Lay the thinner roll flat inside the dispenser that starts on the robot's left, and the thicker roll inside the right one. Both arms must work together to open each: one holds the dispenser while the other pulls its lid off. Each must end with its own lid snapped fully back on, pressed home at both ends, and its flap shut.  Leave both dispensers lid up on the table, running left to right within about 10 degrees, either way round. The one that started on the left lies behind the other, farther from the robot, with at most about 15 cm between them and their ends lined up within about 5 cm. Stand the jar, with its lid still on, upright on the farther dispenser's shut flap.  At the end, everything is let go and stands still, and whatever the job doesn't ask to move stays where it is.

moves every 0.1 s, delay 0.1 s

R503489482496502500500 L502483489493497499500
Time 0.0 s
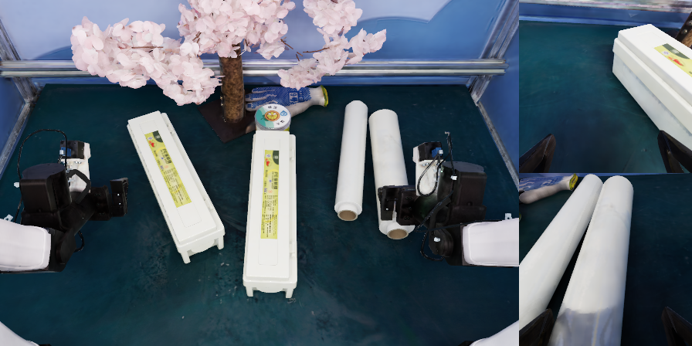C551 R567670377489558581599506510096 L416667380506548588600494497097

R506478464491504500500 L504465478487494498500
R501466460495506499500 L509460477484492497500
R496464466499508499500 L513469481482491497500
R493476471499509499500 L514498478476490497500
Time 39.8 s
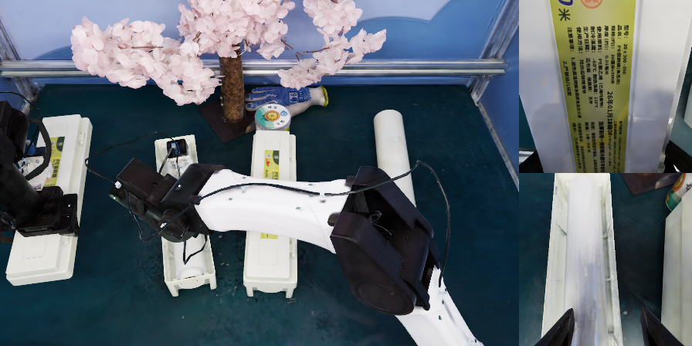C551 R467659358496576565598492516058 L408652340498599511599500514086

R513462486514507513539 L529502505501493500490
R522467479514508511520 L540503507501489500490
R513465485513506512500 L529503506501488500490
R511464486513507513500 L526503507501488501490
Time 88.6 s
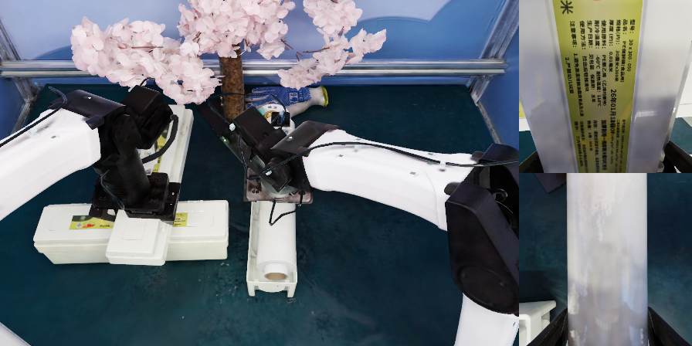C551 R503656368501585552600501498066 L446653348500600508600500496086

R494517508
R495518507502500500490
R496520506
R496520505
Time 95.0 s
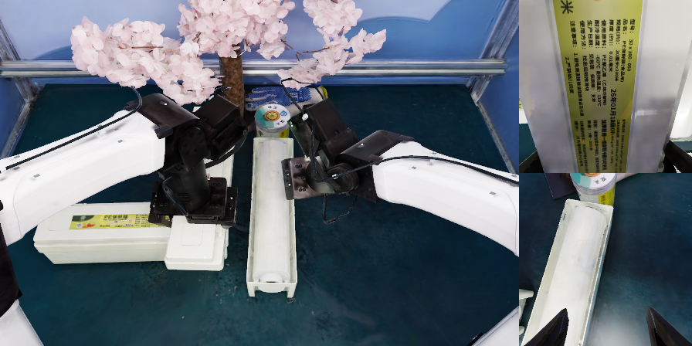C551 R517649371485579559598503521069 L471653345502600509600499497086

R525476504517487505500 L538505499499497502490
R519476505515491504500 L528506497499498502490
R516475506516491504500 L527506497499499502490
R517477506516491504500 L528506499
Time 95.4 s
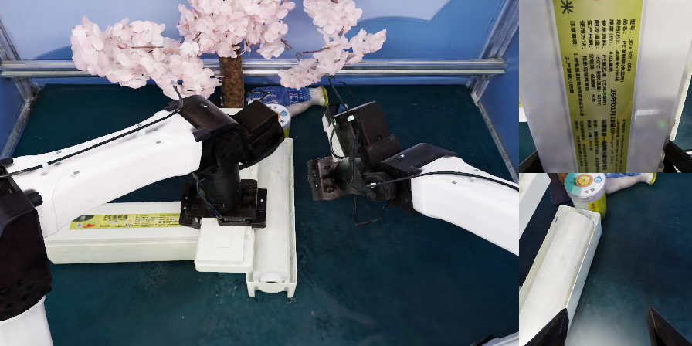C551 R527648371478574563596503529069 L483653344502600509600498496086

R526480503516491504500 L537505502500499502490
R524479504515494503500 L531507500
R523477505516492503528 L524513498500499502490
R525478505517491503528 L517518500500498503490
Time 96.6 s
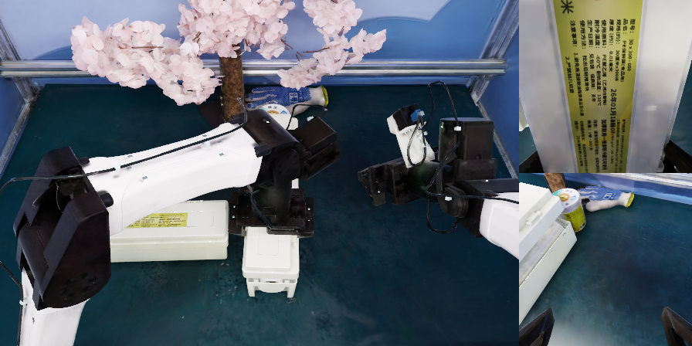C551 R552647373466561571592504540096 L500658345504599512600496495086

R504483502511496500500 L497517500500499504490
R504484502511497500500 L497518500499499504490
R505485502510497499500 L496518499499499504490
R505485502510498499500 L497516500499499504490
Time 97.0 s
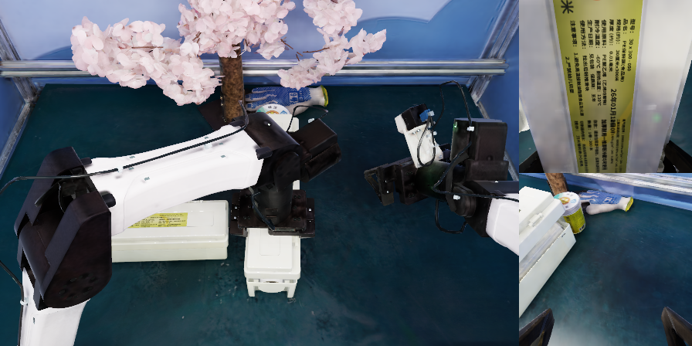C551 R555647373464559572591504542096 L501659345504599512600496495086

R502485502510498499500 L496516500499499504490
R499485501509498499500 L496514500499499504490
R497486501508499499500 L496514500499499504490
R498486501508499499500 L496514499499499504490
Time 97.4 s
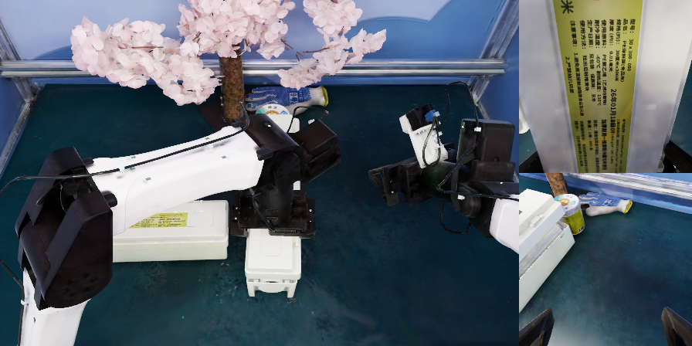C551 R556646374463558572590503543096 L501659345504599512600496495086

R499486501508500499500 L495514499499499504490
R499486501508500499500 L496512499499499504490
R499488501507500499500 L497508500
R499491502505500499500 L499502500
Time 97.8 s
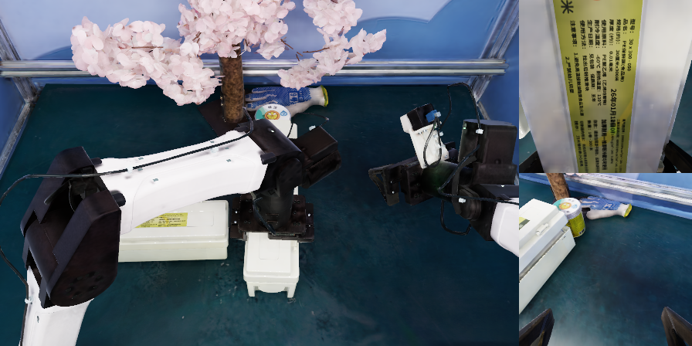C551 R556644374463555575590501544096 L500663345501599511600499496086

R500496501
hold
hold
hold
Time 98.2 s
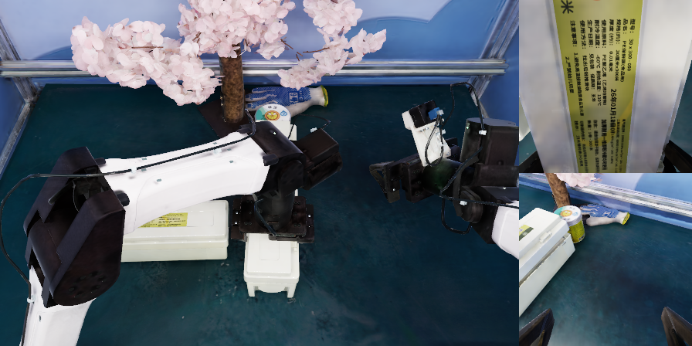C551 R556643374463553576590500544096 L500663345501599512600500496086

hold
hold
L499500501
L499501501499499500490
L500502503
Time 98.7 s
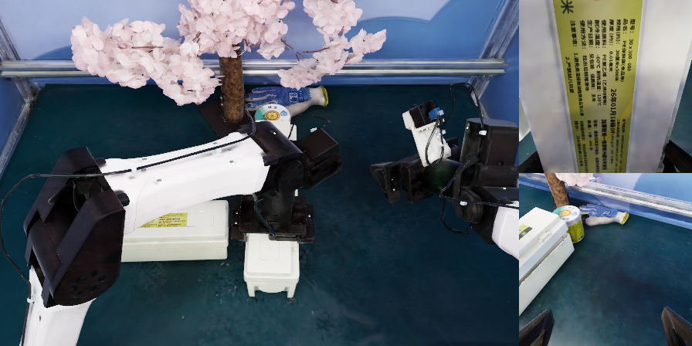C551 R556643374464553577590499543096 L500663345501599512600500496086

L501503504
L502506503
L502508503
L502509502
L502510502
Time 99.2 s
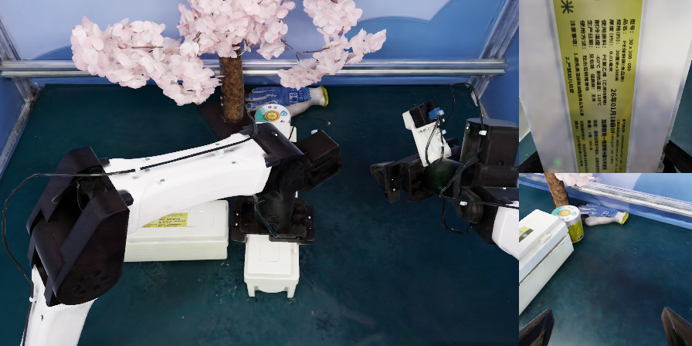C551 R556643374464553577590499543096 L500664345500599512600500496086

L499514500497499501490
L497518499496499502490
L494524496494499505490
L492529492492500506490
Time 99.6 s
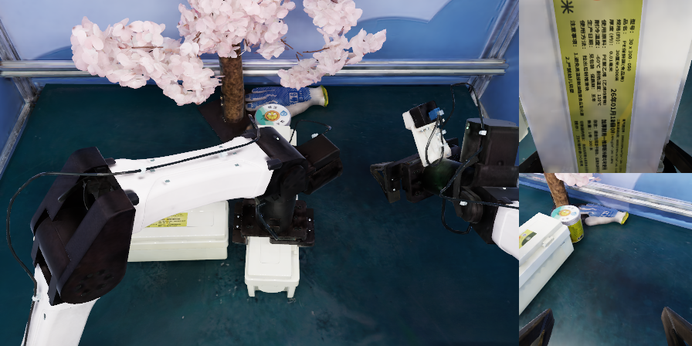C551 R556643374464553577590499543096 L500667345499599511600501497086

L492525492493500505490
L492524492493500505490
L497510496496500502490
L501496500499500499490
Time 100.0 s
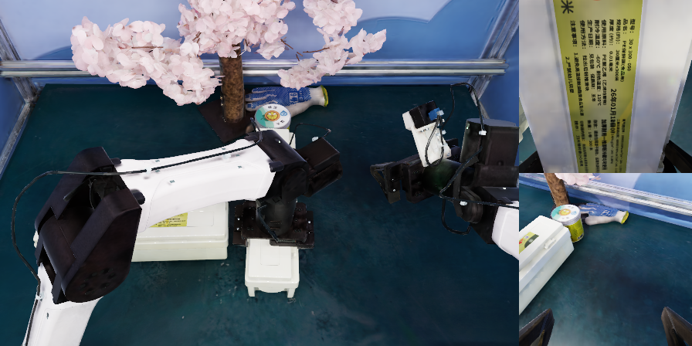C551 R556643374464553577590499543096 L500668345499599510600501497086

L501496500
L501497500
L501497500499500499514
L501497500499500499512
L500497501499500499511
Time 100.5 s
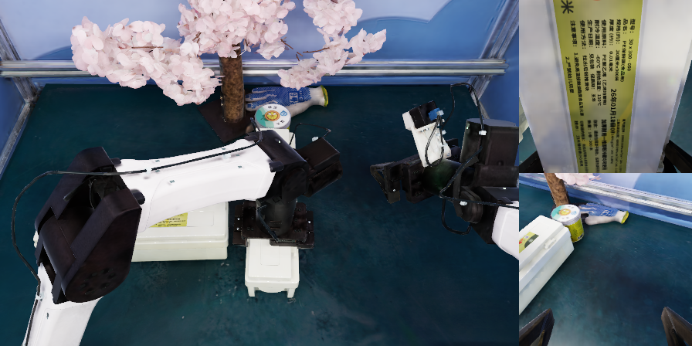C551 R556643374464553577590499543096 L500668345499599510600501497096

L500497501
L501497500
L501497500
L500499514500501499500
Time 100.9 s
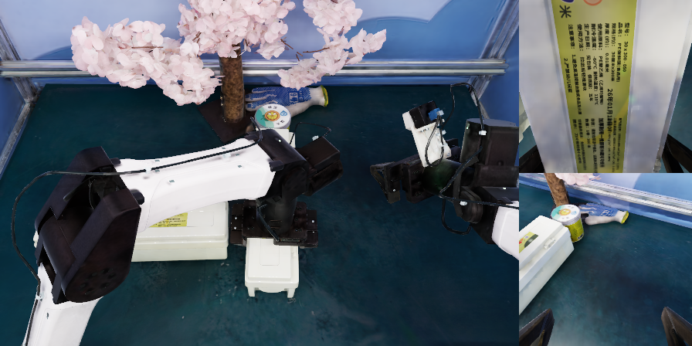C551 R556643374464553577590499543096 L501668346499599511600501497096

L500501529502502500500
L500503527
L499508528502502501500
L498510524501502502500
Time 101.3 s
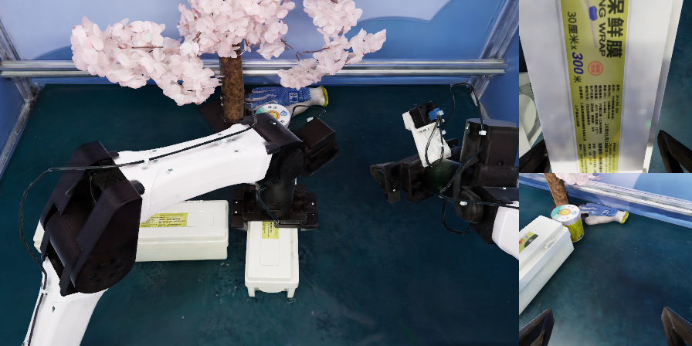C551 R556643374464553577590499543096 L500666354502599513600499499096

L500508527502502501500
L500507520502502502500
L497507517502501502500
L498508514502502502500
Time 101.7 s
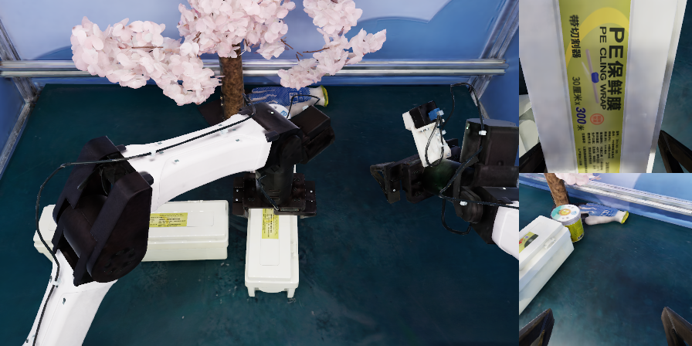C551 R556643374464553577590499543096 L501666361502599515600498498096

L499508514502502502500
L499508515
L499507514
L499507513
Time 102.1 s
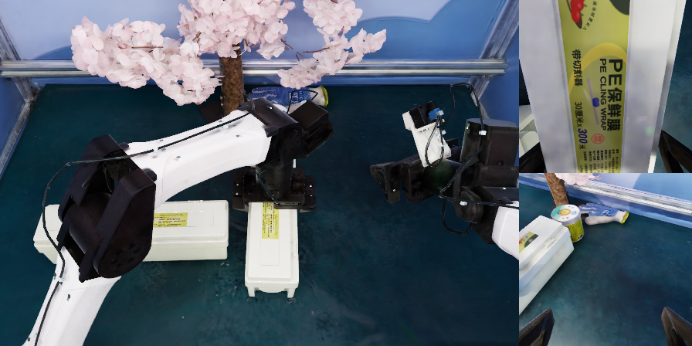C551 R556643374464553577590499543096 L501667365503599516600497497096

L498507511501501502500
L498508511
L498508508
L498508506
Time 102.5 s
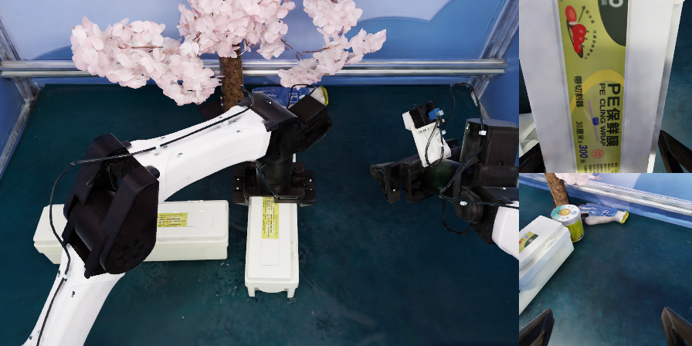C551 R556643374464553577590499543096 L501667367503599517600497497096

L498508504
L498508503
L498508503
L498508503
L498507503
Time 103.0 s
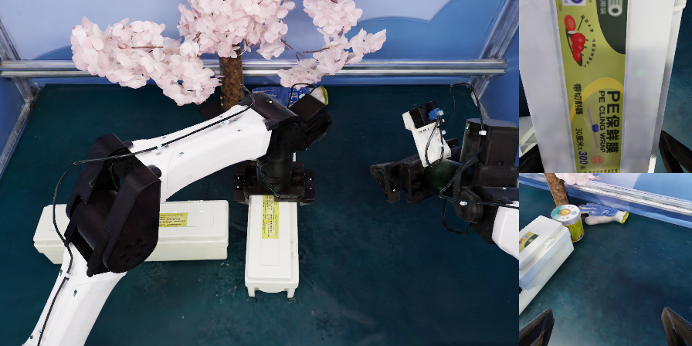C551 R556643374464553577590499543096 L501667368503599517600498497096

L499504502
L500501502
hold
hold
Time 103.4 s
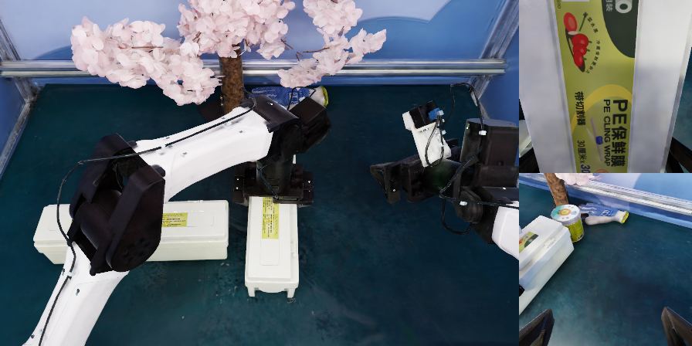C551 R556643374464553577590499543096 L501669368501599517600500496097

hold
L501499501501499500460
L501500500501499500460
L501500500501499500460
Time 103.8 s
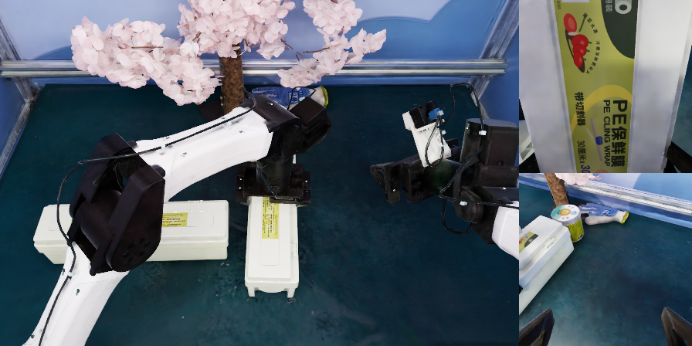C551 R556643374464553577590499543096 L501669368501599517600500496086

L500500500501500500460
L500500499500500500460
L496514494495500503490
L492527488490500506490
L491530487489500507490
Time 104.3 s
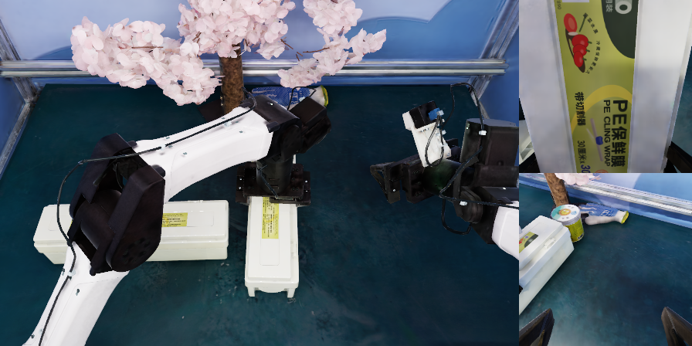C551 R556643374464553577590499543096 L501669368501599516600500496086

L489538484487500508490
L486546479485500509490
L482555474483500511490
L477564469480500514490
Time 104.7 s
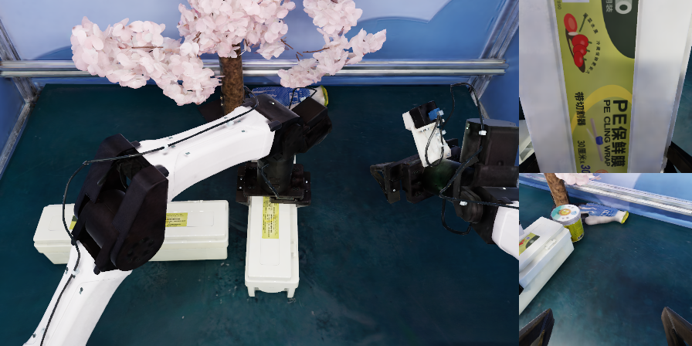C551 R556643374464553577590499543096 L501670368500599515600500497086

L477562469481500514490
L477562469481500514490
L478562469481500514490
L477562470481500514490
L477562470481500514490
L478562469481500514490
L477562469481500514490
L478562469481500514490
L477562469481500514490
L477562470481500514490
L477562470481500514490
L477562469481500514490
L478562469481500514490
L500500500500500500490
hold
L499502499
L499502499
L497497497
L496491495498500502490
L498485496499500501490
L499480496
L499481496
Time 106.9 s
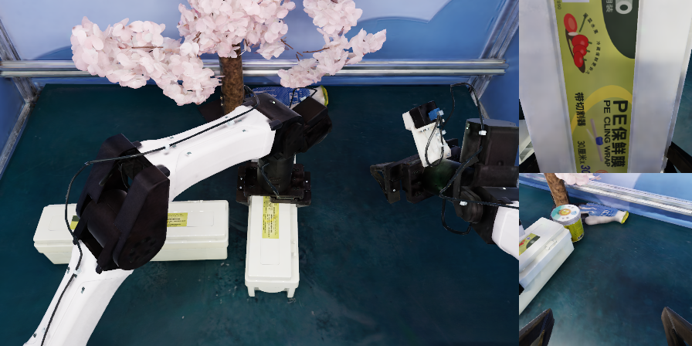C551 R556643374464553577590499543096 L501669368499599514600501496086

L498482497
L498482497
L498482497
L498482496
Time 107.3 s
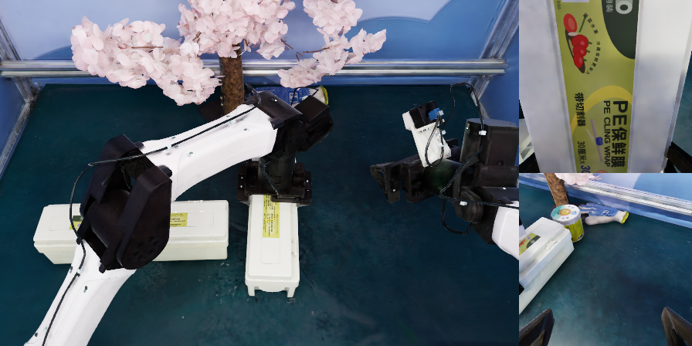C551 R556643374464553577590499543096 L501669368499599513600502496086

L498482497
L499483498
L500484499502500498490
L503487502503500496490
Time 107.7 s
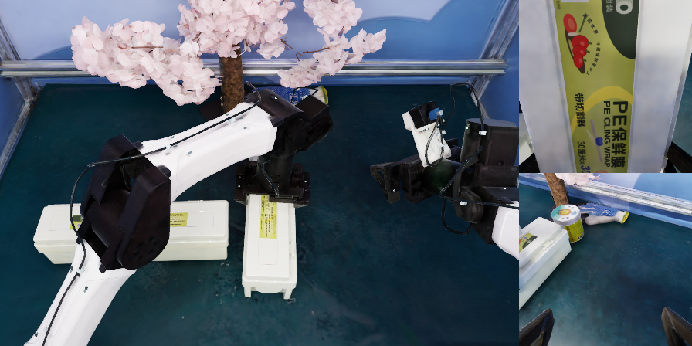C551 R556643374464553577590499543096 L499668367496599511600504496086

L504488503504500496490
L504488503504500496490
L510482493504508495490
L515477483505516493490
L519474474504523493490
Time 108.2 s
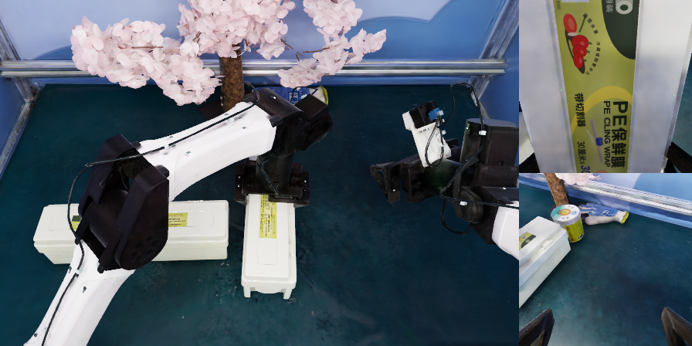C551 R556643374464553577590499543096 L499667366497599512600503495086

L523475468504528493490
L522482467502530494490
L519491469502531495490
L512497470501531496490
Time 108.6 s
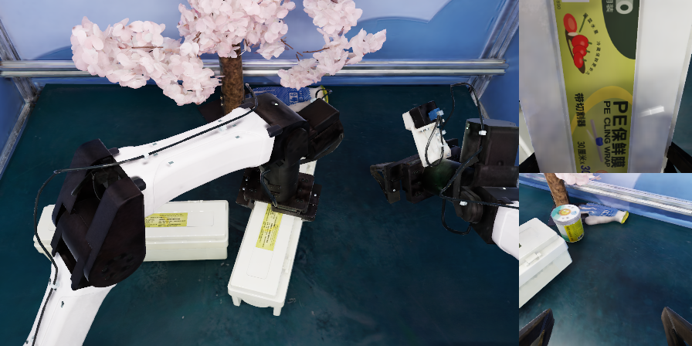C551 R556643374464553577590499543096 L504659354505599514595500468086

L509500471501531497490
L504499471501531496490
L502497470501531495490
L496496470501532494490
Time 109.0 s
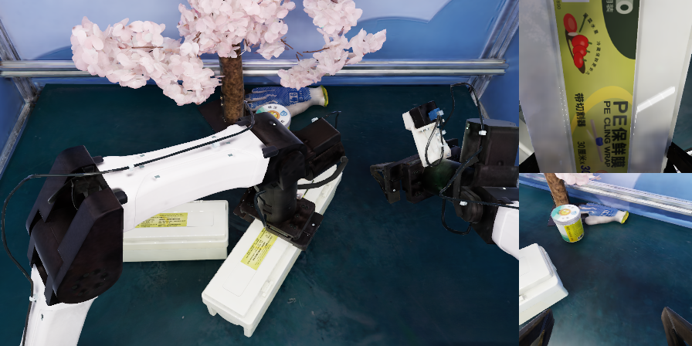C551 R556643374464553577590499543096 L502660344507599511582501443086

L491496470501532494490
R489500511506500502500 L486498472501531494490
R478500522513501504500 L482499474501530495490
R477501525514501505500 L488501481501525495490
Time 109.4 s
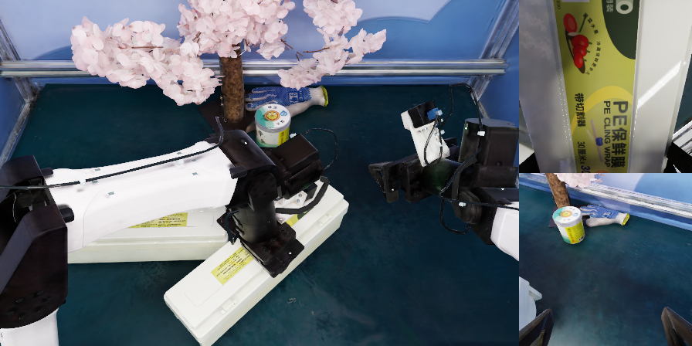C551 R552643375462550578589498545096 L493659335510599508564500423086

R479504526514503506500 L485502484500523495490
R481500527515504506500 L481504485500523495490
R479498526516503506500 L478505484499523495490
R479502523514503506500 L472504486499522496490
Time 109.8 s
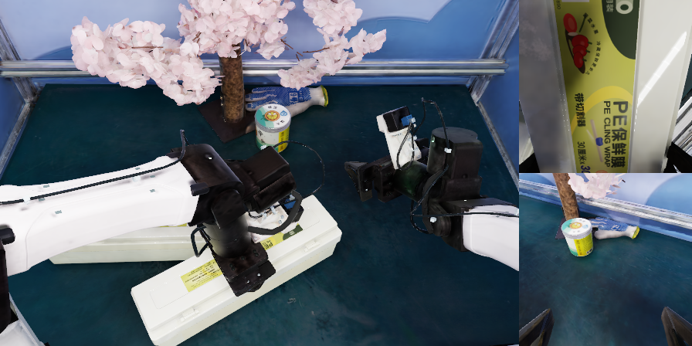C551 R543648381457540581588498547096 L484658328512599507547501412086

R481504521512503506500 L470504489499521496490
R480505519511503506500 L468505490499521496490
R486502515509503505500 L479506491498518496490
R486505514508502505500 L478507492497519497490
